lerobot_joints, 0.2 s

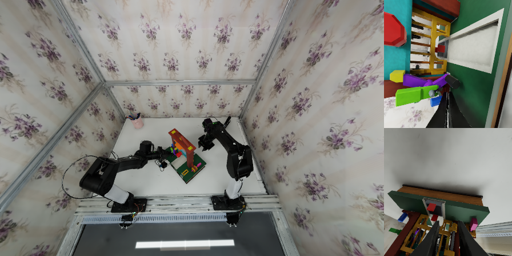R joints 17 105 88 -69 -18 65, 322 -149 127, -2 33 -94, -73 -65 -21, 28. L joints -18 91 33 22 45 102, 306 80 90, 32 -85 -43, -38 29 -88, 0. Camera -128 -71 883, 65 -1 -76, -2 -100 0
{"right_j1.pos": 16.7, "right_j2.pos": 105.2, "right_j3.pos": 87.9, "right_j4.pos": -69.5, "right_j5.pos": -18.4, "right_j6.pos": 64.5, "right_grip.pos": 33, "left_j1.pos": -18.2, "left_j2.pos": 91.5, "left_j3.pos": 32.8, "left_j4.pos": 22.4, "left_j5.pos": 44.9, "left_j6.pos": 102.4, "left_grip.pos": 0}

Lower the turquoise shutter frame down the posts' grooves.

{"right_j1.pos": 16.9, "right_j2.pos": 88.7, "right_j3.pos": 69.6, "right_j4.pos": -51.7, "right_j5.pos": -15.3, "right_j6.pos": 68.4, "right_grip.pos": 34, "left_j1.pos": -18.2, "left_j2.pos": 91.5, "left_j3.pos": 32.8, "left_j4.pos": 22.4, "left_j5.pos": 44.9, "left_j6.pos": 102.4, "left_grip.pos": 0}
